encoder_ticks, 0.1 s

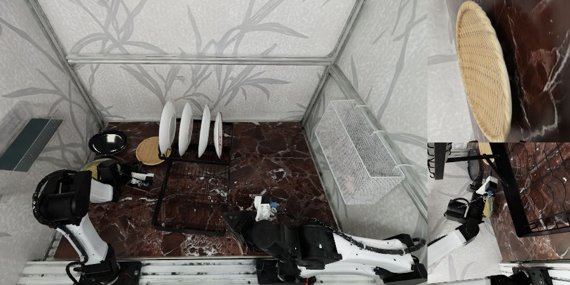R joints 84 34 43 -43 29 108, 104 -95 254, 56 67 -49, -32 -37 -87, 28. L joints 7 106 33 42 24 103, 421 285 50, 82 -31 -47, -45 16 -88, 26. Camera -114 -41 887, 63 -2 -78, -1 -100 1
3006,2439,2538,1564,2381,3281,28,2131,3259,2424,2525,2323,3223,26

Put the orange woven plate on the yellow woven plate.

3006,2439,2538,1564,2381,3281,29,2119,3365,2441,2628,2311,3220,27
